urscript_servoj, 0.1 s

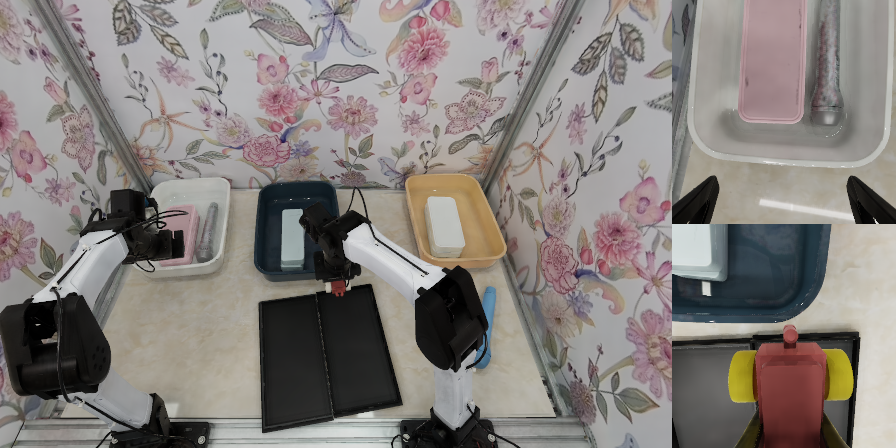R joints 39 110 95 -64 8 30, 332 -68 135, 25 1 -97, 12 -99 2, 27. L joints 9 93 74 -42 0 0, 395 369 151, 47 8 -88, 16 -99 0, 92. Camera -138 -58 888, 64 -1 -77, -1 -100 1
servoj([0.6800, 1.9138, 1.6575, -1.1089, 0.1469, 0.5300]) # right
rq_move(181) # right
servoj([0.1571, 1.6273, 1.2841, -0.7257, 0.0069, -0.0071]) # left
rq_move(3) # left

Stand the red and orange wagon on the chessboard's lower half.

servoj([0.7791, 1.8959, 1.6026, -1.1104, 0.1654, 0.6556]) # right
rq_move(255) # right
rq_move(0) # left
